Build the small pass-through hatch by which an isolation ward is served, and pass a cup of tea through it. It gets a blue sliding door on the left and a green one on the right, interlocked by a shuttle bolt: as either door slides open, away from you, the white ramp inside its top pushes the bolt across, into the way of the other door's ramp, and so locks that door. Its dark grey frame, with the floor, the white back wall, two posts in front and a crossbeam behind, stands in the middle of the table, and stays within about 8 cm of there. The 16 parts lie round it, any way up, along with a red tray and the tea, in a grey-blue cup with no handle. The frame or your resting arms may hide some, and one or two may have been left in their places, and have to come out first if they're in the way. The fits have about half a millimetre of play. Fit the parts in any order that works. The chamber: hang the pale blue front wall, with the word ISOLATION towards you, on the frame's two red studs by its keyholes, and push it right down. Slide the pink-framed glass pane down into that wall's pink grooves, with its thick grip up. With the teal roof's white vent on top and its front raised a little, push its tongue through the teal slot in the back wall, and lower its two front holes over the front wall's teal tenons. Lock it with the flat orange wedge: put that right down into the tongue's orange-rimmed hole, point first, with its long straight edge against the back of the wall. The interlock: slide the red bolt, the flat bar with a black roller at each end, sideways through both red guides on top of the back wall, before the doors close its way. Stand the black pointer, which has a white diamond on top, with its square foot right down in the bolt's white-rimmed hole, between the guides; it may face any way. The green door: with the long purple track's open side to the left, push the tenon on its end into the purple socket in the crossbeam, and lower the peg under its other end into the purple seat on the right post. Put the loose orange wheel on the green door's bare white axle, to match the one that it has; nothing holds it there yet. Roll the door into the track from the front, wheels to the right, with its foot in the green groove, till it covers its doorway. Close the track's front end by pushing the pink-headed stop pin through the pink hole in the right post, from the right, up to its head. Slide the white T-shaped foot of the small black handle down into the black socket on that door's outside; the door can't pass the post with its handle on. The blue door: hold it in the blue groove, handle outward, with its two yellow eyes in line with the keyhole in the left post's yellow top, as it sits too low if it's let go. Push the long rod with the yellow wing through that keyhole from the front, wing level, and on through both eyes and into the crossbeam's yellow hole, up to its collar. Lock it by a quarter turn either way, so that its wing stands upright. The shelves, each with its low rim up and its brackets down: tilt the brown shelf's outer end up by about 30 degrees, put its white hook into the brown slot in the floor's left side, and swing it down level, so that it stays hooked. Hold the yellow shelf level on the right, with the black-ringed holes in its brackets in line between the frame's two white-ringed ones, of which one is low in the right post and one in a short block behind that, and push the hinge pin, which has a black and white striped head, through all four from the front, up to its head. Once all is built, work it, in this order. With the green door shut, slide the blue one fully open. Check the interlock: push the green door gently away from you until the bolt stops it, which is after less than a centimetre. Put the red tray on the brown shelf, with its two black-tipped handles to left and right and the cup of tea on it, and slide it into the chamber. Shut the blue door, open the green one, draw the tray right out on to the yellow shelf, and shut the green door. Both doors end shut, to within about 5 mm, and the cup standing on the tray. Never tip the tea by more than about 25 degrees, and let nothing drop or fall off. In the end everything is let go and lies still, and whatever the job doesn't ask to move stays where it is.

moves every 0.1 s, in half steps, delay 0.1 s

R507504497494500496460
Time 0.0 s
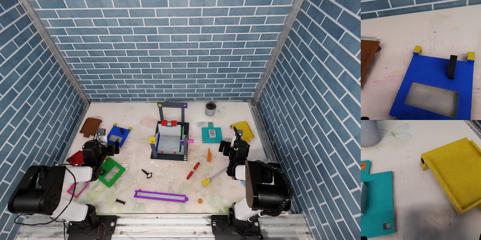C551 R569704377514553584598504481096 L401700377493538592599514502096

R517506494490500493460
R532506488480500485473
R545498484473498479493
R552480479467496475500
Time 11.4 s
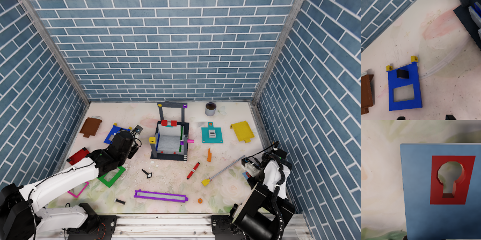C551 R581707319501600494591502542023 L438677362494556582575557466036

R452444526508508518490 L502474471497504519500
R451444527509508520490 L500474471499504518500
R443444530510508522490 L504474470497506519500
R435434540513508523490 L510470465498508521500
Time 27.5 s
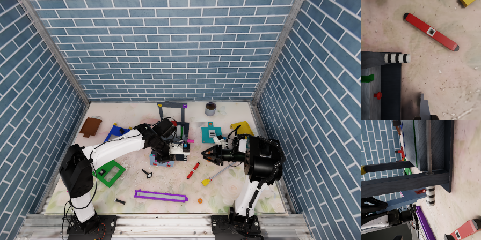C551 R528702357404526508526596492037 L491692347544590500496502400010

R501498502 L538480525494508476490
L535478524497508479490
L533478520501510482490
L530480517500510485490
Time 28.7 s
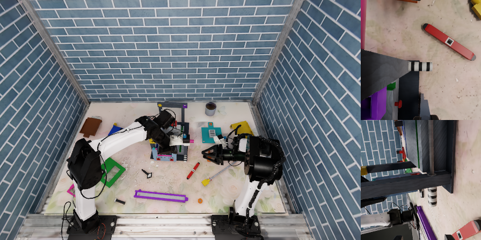C551 R528702357404526508525596492037 L493691355548588498496500400010

L524486500500508489490
L524486500501508487490
L520488500500506489490
L515492500500504491490
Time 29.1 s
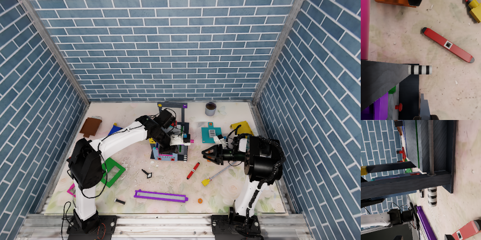C551 R528702357404526508525596492037 L495690355551586496494500400010

L510494502502502495490
L508496503
L503498503
hold
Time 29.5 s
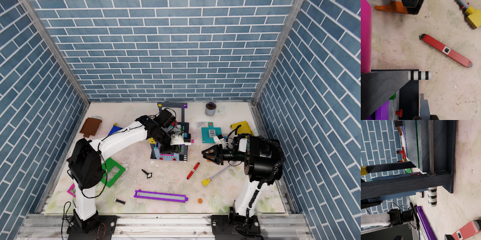C551 R528702357404526508525596492037 L496690355553585497493500400010

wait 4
L500498500
hold
hold
L498498510
L497498519
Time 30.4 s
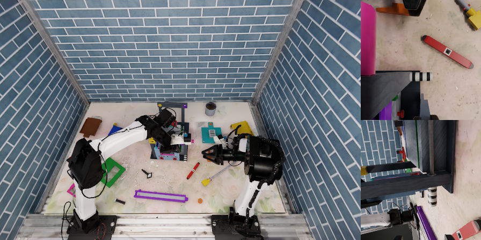C551 R528702357404526508525596492037 L496689355553585497493501400010

L496500526
L492504526
L489506518
L490504516
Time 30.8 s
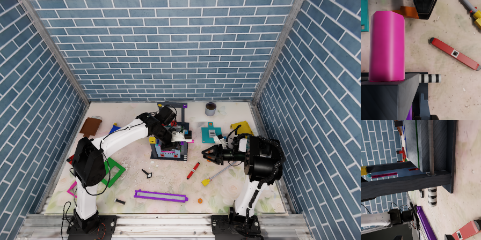C551 R528702357404526508525596492037 L497688360553585498493502400010

L491504513
L493504508
L493504503
L491506500
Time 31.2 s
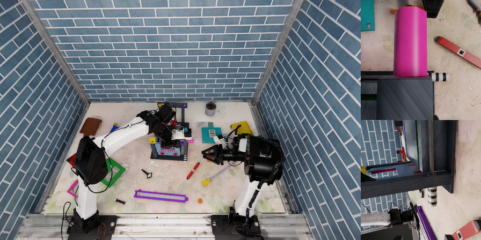C551 R528702357404526508525596492037 L497688361553585498493502400010

L493504499
L493504503
L494504507
L495504509
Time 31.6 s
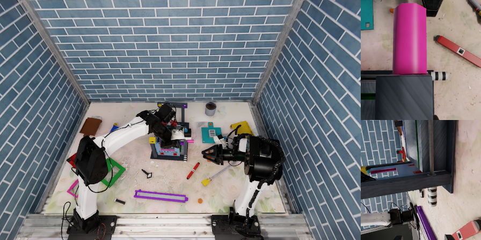C551 R528702357404526508525596492037 L496688362553585498493502400010

L495504509
L497502508
L496502506
L496502506
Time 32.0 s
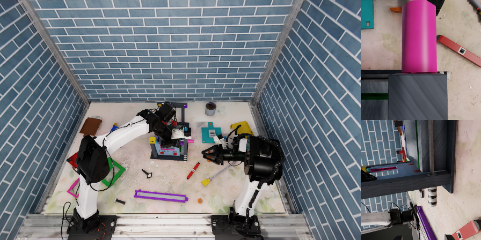C551 R528702357404526508525596492037 L496689362553585497493500400010

L496502506
L496502506
L496502506
L496502506
L498502505
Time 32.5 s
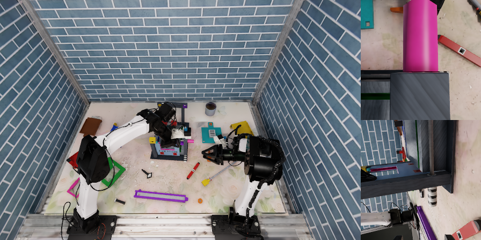C551 R528702357404526508525596492037 L496689363553585496493500400010

L499500503
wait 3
L501500502500502500490
L500500504
L501500508
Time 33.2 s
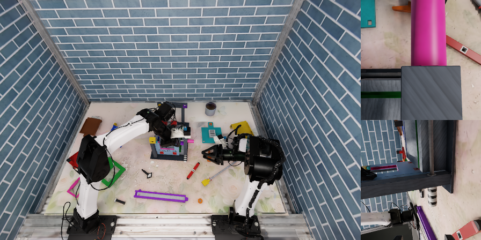C551 R528702357404526508525596492037 L496689364553585496492501400010

L500498511
L500498509
L500498504
hold
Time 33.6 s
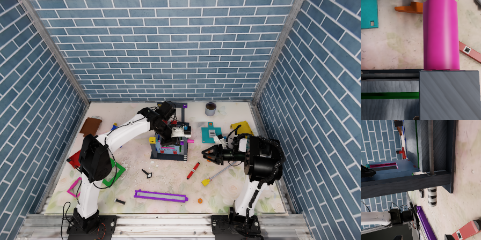C551 R528702357404526508525596492037 L496689365553585496492501400010

hold
L499502498
L501506497
L500508496
L500512496
L500512496
L500510496
L500508496
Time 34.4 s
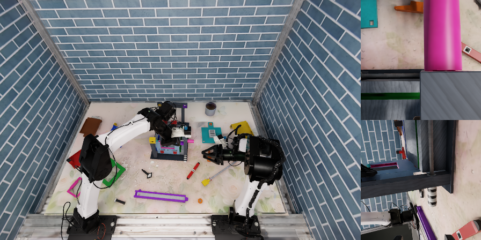C551 R528702357404526508526596492037 L496689365553585496492501400010

L500506496
L500504496
L500504496
L500504496
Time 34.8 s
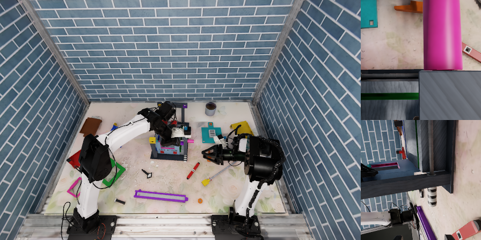C551 R528702357404526508526596492037 L496690365552585497492501400010

L503502497
L503496497
L503494497
L503494497
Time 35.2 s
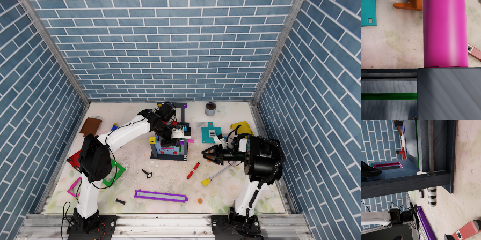C551 R528702357404526508526596492037 L496691365552585497492501400010

L501494497
L501494497
L500496500
L502500499500502500490
L502504499
L502508499
L500508500
L500508500
L500508500
L500508500
L502508499
L502508499
L500508500
L501506502
L501504502
L500504500
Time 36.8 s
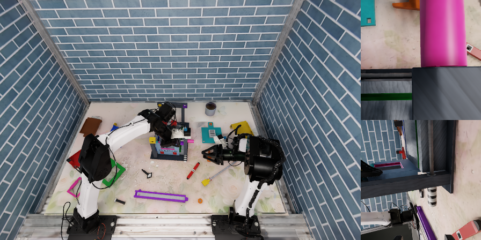C551 R528702357404526508526596492037 L496692364553585496492501400010

L500504500
L500504500
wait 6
L502502499500500500514
L500504500500500500514
L501502502501500502512
hold
L496498500
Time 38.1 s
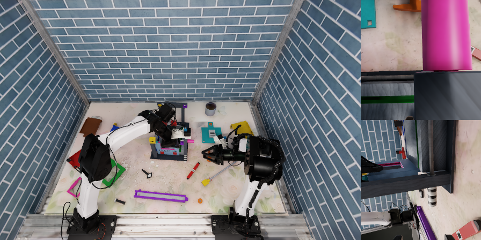C551 R528702357404526508526596492037 L496692365554584497491502400022

L496498500
L486484502
L478468505
L463442506
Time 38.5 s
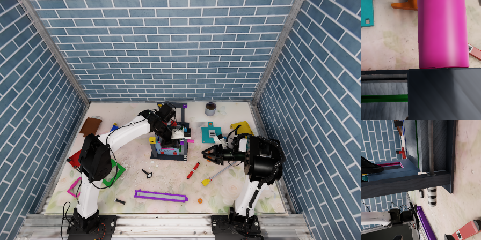C551 R528702357404526508526596492037 L496691364553585495491501400022

L451422504
L418408508501482502500
L395398506500468500500
L388400496502462499500
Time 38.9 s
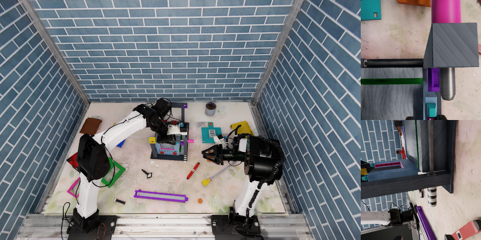C551 R528702357404526508526596492037 L488683367552585498496500400022

L394412489503460501500
L403432485502462504500
L407454483498460505540
L403464485496458506540
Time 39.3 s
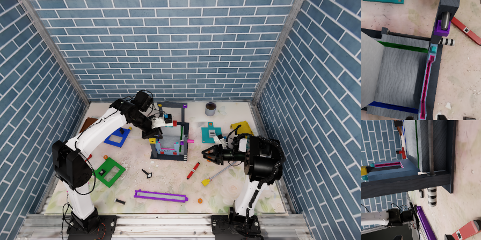C551 R528702357404526508526596492037 L473671366552585508514501401042

L406466486498460505540
L405464484500458504534
L402466478500456504524
L413472478500460504508
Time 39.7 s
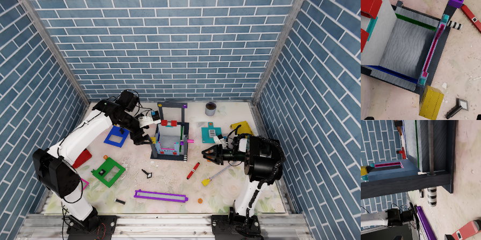C551 R528702357404526508526596492037 L459667364548586516532499405094

L412478476501458506500
L410484475499456507500
L419490477498462505500
L415492477498458505500
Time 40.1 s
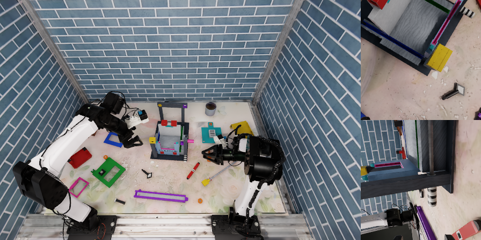C551 R528702357404526508526596492037 L447665361543587523550499413094

L413496473498454505500
L427498474498462505500
L424498473499458507500
L419502471499454507500
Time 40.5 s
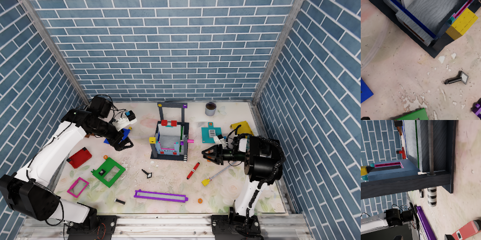C551 R528702357404526508526596492037 L436665357536589529566498425094

L431506474498462505500
L426506472498458505500
L423510471496456506500
L414518464494448507500
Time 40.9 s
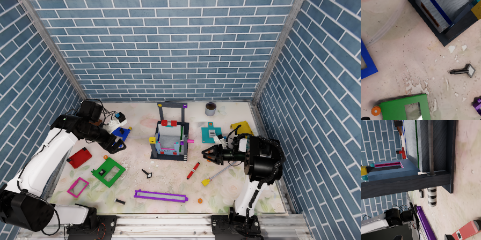C551 R528702357404526508526596492037 L427667353530590532578497437094

L410520462495444509500
L416520459495442509500
L416522459494442507500
L418526460494442507500
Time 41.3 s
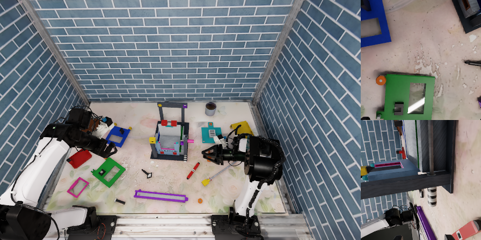C551 R528702357404526508526596492037 L415670348519592535591497459094

L420528459494442507500
L426528459494442507500
L427526460496442506500
L430528461497440508500
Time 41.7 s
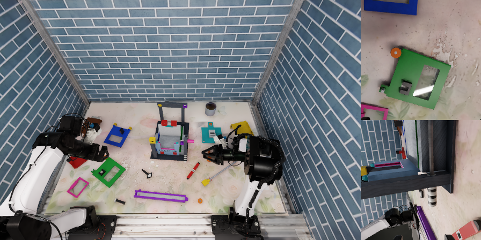C551 R528702357404526508526596492037 L404675342508594534599497486094

L431528463497440508500
L434528466499442507500
L433526469499440507500
L437528467501440508500
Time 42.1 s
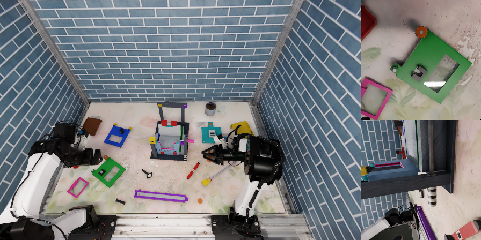C551 R528702357404526508526596492037 L396681336499595531599497513094

L439528468501442508500
L441528467501442508500
L440526470502440510500
L440526470502440510500
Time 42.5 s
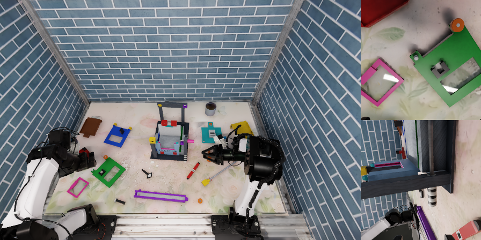C551 R528702357404526508526596492037 L388686331490596527592499539094

L442528469502440510500
L442528469504440509500
L445530470505440511500
L445530470505440511500
